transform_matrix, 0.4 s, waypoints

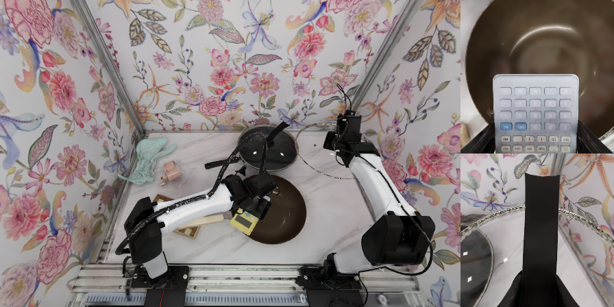R 433 -367 278, 73 -34 -60, -39 -92 5, 33. L 213 -34 165, 31 -25 -92, -54 -84 4, 80. Camera -129 43 885, 63 1 -77, 1 -100 -1
right matrix: 0.566 -0.388 0.727 0.433 -0.196 -0.920 -0.338 -0.367 0.801 0.049 -0.597 0.278; gripper: 0.033
left matrix: 0.779 -0.542 0.314 0.213 -0.483 -0.839 -0.250 -0.034 0.399 0.043 -0.916 0.165; gripper: 0.080

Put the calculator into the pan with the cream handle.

right matrix: 0.566 -0.388 0.728 0.433 -0.196 -0.921 -0.338 -0.367 0.801 0.049 -0.597 0.278; gripper: 0.000
left matrix: 0.775 -0.536 0.333 0.264 -0.494 -0.844 -0.209 -0.102 0.394 -0.002 -0.919 0.120; gripper: 0.039
